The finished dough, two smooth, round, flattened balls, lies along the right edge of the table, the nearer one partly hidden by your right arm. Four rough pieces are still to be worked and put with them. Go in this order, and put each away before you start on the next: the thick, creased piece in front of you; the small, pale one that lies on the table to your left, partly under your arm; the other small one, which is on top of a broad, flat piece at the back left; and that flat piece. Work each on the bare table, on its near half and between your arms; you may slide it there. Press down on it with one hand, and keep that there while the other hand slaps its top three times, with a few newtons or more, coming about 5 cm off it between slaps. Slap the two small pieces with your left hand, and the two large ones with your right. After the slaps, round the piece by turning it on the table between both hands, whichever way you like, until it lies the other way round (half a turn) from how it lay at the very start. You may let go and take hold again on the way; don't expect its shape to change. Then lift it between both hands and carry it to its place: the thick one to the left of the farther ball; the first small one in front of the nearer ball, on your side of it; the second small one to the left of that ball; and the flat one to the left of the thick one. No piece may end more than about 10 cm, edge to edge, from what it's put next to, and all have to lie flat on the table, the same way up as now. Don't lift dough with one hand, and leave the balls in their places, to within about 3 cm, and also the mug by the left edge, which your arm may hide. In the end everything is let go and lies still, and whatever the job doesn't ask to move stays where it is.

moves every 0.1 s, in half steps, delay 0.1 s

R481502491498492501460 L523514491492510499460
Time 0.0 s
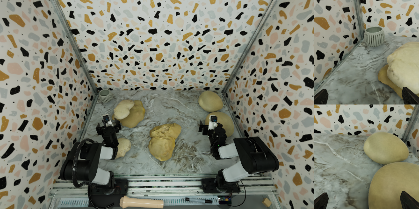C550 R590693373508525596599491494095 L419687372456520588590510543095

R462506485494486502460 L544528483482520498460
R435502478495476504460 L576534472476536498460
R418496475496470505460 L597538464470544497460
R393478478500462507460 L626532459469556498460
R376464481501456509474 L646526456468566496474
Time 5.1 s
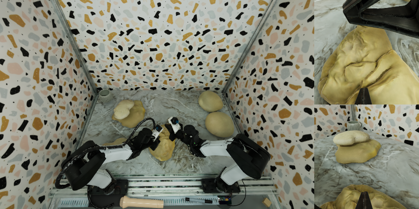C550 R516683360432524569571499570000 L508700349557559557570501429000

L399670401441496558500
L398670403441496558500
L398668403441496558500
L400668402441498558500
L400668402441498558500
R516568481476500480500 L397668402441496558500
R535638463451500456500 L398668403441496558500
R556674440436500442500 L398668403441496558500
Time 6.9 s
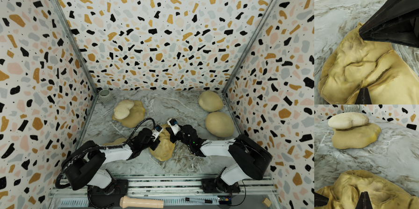C550 R518687359435533568572499570000 L508701349557559557570501429000

R497494500506498508500 L398668403441496558500
R520600473468498473500 L398668403441496558500
R539672455444498449500 L398668403441496558500
R558706433429498435500 L400668402441498558500
R572708416425498431500 L400668402441498558500
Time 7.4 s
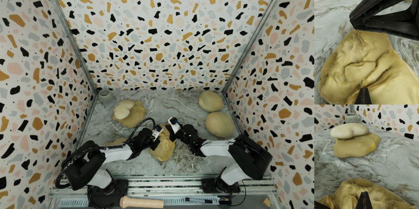C550 R518689359435535567572499570000 L508701349557559557570501429000

R565666423439498446500 L398668403441496558500
R555624436454500460500 L398668403441496558500
R528566467478500484500 L398668403441496558500
R503516493500500503500 L398668403441496558500
R488468511518500519500 L400668402441498558500
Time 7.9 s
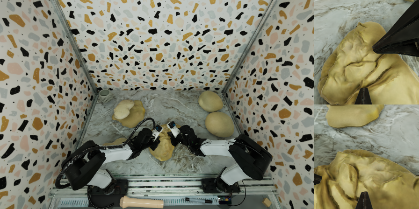C550 R521700355442554561572499570000 L508701349557559557570501429000

R473418527536498536500 L400668402441498558500
R467374533550500548500 L398668403441496558500
R468350531556498553500 L398668403441496558500
R482420513531498532500 L398668403441496558500
R497494500506498508500 L398668403441496558500
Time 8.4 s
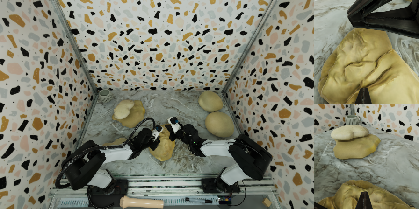C550 R517682360433525570572499570000 L508701349557559557570501429000

R521598475470498475500 L398668403441498558500
R539672455444498449500 L398668403441498558500
R558706433429498435500 L398668403441496558500
R574710417425498431500 L400668402441498558500
R565666423439498446500 L398668403441496558500
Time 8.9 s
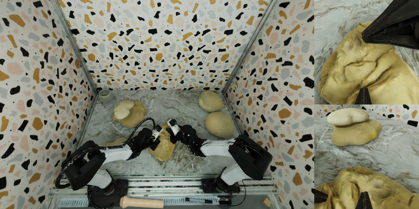C550 R520695357438546564572499570000 L508701349557559557570501429000

R555624436454500460500 L398668403441496558500
R527566466478500484500 L398668403441496558500
R503518493500500503500 L398668403441496558500
R488468511518500519500 L398668403441496558500
R473418527536500536500 L400668402441496558500
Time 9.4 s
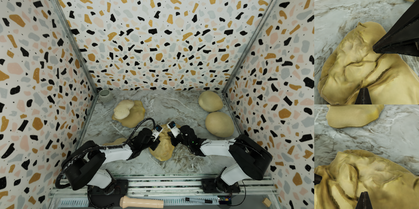C550 R521699355441553561572499570000 L508701349557559557570501429000

R467374533550500548500 L400668402441498558500
R469350532556500553500 L400668402441498558500
R483410517536500536500 L439600443463498534500
R496472505513500515500 L481532484487498512500
R505516494498500501500 L487504492490502510500
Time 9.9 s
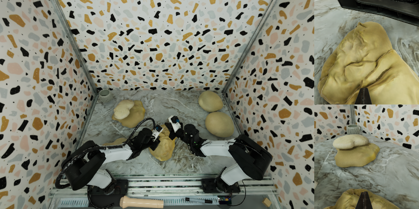C550 R516679361432520571572499570000 L508701349557559557570501429000

R511534487491502494500 L494478499494504505500
R517556468482504486500 L493488500481514514500
R522576452475506479500 L492500503471524521500
R516586417468504466500 L494516526457536529500
R514590393467502457500 L499534536445548533500
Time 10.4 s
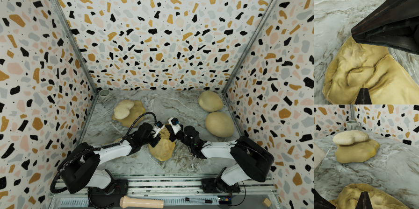C550 R517683356434526570572498569000 L509694352559563550565500424000

R497574384477496450500 L510550545437556528500
R491562388484492447500 L519554540436562521500
R490574391492488444500 L520560538437558508500
R490576394497486445500 L515562538436552500500
R497586396504484448500 L505566538440542492500
